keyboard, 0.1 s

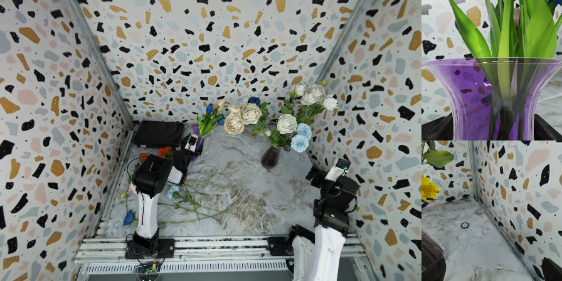R 485 616 364, 44 25 86, 89 -1 -45, 93. L -70 716 619, 37 -14 92, 91 24 -33, 72. Camera 881, 1 76 64, 100 -1 0

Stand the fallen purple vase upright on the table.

L> a3 w1 q1 l1 x10
